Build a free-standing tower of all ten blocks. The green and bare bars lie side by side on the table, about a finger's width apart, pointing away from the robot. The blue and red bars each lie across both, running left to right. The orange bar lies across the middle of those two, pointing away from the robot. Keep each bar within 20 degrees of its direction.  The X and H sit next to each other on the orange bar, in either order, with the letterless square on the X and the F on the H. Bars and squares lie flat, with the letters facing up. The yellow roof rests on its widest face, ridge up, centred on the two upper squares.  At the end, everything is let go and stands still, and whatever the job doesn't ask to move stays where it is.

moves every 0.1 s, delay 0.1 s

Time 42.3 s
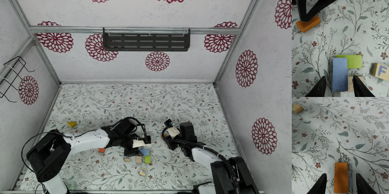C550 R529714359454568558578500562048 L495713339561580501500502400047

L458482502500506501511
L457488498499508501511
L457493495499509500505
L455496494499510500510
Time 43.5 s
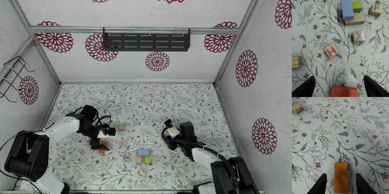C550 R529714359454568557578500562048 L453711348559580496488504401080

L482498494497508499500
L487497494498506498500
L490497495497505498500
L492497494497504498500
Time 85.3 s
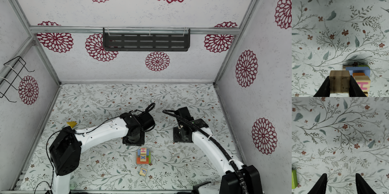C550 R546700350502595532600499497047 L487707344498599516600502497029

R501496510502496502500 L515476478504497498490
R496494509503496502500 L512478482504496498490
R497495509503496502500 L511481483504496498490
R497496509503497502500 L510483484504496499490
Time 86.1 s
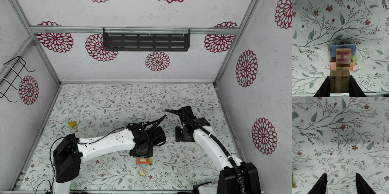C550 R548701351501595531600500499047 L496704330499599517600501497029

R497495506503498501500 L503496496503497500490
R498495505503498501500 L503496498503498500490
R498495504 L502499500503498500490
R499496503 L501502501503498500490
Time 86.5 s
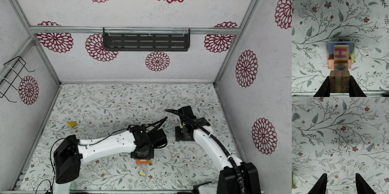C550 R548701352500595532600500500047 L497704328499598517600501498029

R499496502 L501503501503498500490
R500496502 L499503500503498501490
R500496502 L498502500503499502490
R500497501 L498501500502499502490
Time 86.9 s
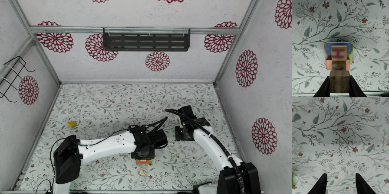C550 R548701352500595532600500501047 L498704328501598518600499499029

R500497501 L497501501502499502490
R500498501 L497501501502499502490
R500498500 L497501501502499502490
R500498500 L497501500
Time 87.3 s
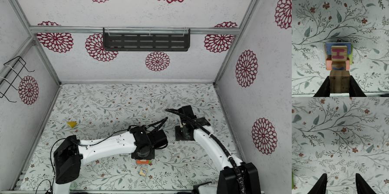C550 R548701353500594533600500501047 L498704328500598519600500499029

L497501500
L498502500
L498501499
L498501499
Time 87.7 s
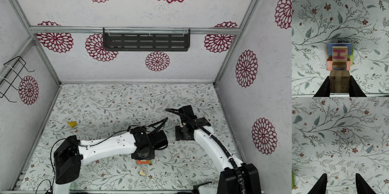C550 R548700353500594533600500501047 L498704329500598521600500499029

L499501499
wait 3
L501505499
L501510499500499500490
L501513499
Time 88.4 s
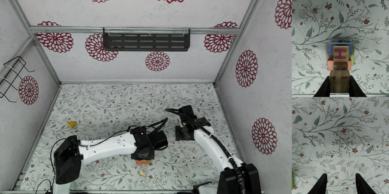C550 R548700353500594533600500501047 L497705328499598520600502499029

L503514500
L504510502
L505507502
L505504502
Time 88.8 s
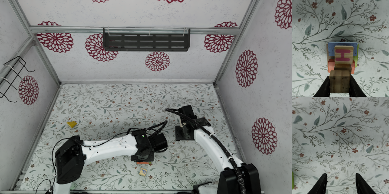C550 R548700353500594533600500501047 L496709327497598519600503500029

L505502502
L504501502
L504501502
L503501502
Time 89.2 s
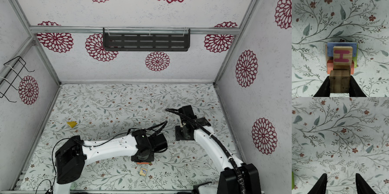C550 R548700353500594533600500501047 L497709328498598520600502500029

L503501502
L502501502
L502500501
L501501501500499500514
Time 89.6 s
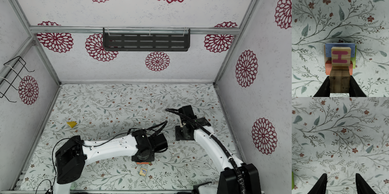C550 R548700353500594533600500501047 L497710328498598520600501500029

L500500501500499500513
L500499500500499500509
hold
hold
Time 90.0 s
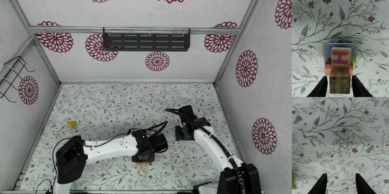C550 R548700353500594533600500501047 L497710328498598520600502501041

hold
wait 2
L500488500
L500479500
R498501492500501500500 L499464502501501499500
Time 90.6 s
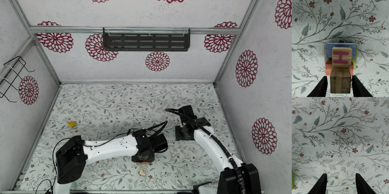C550 R548700353500594533600500501047 L497710328498598520600502501041

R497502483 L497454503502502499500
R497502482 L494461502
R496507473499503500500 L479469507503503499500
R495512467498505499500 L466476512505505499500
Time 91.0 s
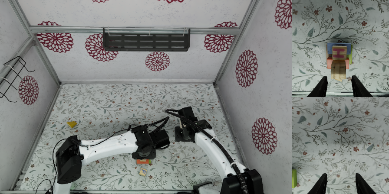C550 R546698351498593536600502501047 L498702329498598521600502501041

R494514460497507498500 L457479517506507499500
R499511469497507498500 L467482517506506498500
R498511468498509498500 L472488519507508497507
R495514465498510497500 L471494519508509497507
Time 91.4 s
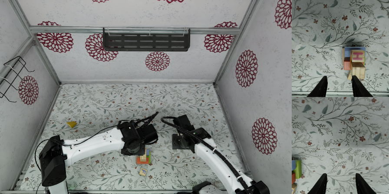C550 R542699342497593536600503499047 L486697332498597524600503499042

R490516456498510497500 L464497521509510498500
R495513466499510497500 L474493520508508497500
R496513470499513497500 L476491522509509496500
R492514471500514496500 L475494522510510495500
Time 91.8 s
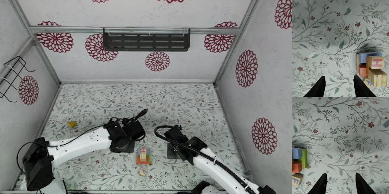C550 R536701331497593536600504497047 L475698337498596529600504493047

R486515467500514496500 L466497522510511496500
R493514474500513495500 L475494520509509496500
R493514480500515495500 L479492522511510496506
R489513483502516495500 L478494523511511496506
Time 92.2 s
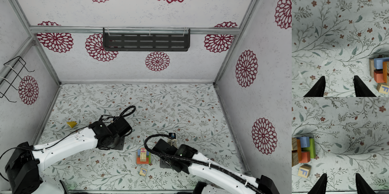C550 R528703322499593536600504492047 L463699342501594534599503488048

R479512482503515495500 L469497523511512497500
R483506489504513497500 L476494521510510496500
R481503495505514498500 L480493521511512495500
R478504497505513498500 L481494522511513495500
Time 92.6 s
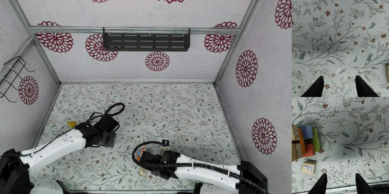C550 R520707315504594534599501484047 L452700347502592540599505484053

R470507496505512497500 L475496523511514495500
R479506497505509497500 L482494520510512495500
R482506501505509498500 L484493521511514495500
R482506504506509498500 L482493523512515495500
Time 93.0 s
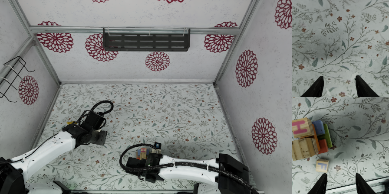C550 R510708313507594535597501476047 L441702352504590544598506479053

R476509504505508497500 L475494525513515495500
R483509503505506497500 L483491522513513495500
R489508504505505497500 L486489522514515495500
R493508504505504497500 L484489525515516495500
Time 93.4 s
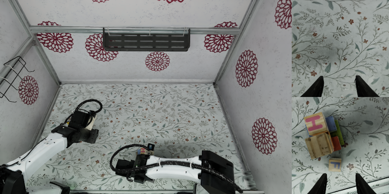C550 R501710313509593535595502470047 L430704356508587548596506473053

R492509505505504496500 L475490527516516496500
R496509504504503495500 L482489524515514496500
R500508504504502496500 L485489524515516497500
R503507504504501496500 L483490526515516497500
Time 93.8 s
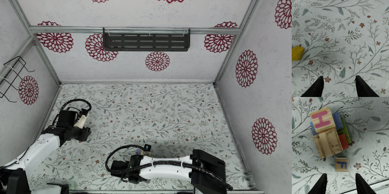C550 R497712314510593535595503468047 L419704361512584553595506468053

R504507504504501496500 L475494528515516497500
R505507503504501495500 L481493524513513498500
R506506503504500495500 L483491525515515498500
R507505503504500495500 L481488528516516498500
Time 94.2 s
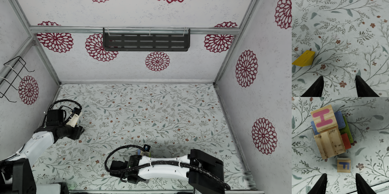C550 R496713314510593536594503467047 L409706365517582555593506463053

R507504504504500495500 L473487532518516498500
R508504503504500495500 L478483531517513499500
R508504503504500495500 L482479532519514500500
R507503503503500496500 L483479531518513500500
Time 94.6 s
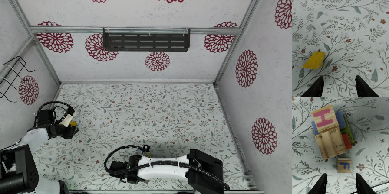C550 R496714314510593537594503467047 L400710369522579557590505458053

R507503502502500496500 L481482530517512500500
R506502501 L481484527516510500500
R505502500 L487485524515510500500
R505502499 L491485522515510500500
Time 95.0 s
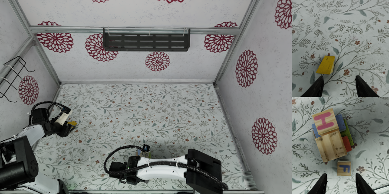C550 R496714315511591539594502467047 L394711373526576559588507453053

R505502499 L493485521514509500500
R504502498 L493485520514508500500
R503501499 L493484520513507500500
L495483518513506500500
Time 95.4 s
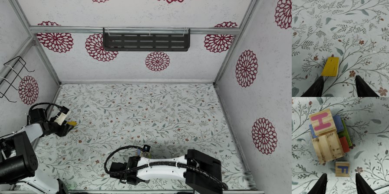C550 R497714315513591539594501467047 L391712375529574560586508450053

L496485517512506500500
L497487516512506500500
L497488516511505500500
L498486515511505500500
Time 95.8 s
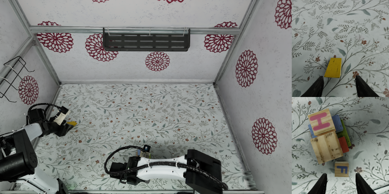C550 R497714315513591539594501467047 L390713376529573561585508449053

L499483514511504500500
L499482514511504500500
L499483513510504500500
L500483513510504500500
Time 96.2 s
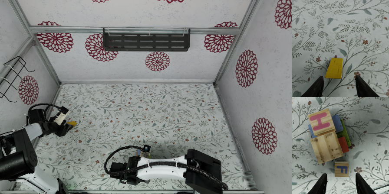C550 R497714315513591539594501467047 L390713377530573562585509449053

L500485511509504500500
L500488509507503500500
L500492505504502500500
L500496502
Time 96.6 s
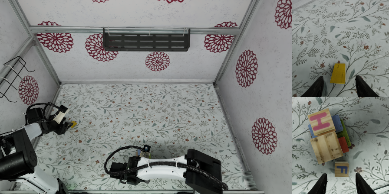C550 R497714315513591539594501467047 L389710380532568566584513447053

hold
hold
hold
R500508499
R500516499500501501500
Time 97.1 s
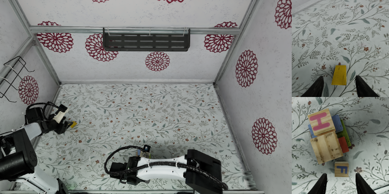C550 R498715315513591539594500467047 L390709380532567567583514446053

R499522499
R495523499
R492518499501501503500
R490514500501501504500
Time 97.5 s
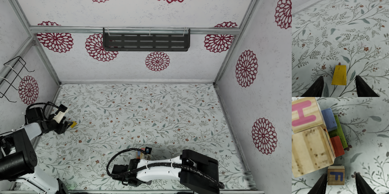C550 R500721314516591539594497467047 L390709380532567567583514446053

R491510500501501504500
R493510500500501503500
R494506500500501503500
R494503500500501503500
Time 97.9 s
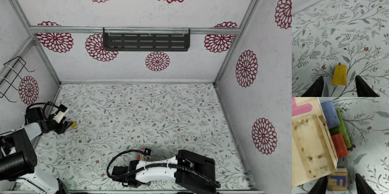C550 R499724314515591539594498467047 L390709380532567567583514446053

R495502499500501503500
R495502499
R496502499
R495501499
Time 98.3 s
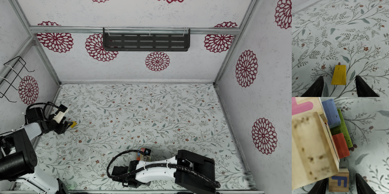C550 R499724314514591539594499467047 L390709380532567567583513446053

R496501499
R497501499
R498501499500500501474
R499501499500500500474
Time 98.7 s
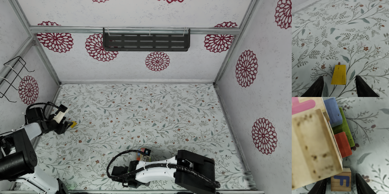C550 R498724314513591539594501466041 L390710380532567566583513446053

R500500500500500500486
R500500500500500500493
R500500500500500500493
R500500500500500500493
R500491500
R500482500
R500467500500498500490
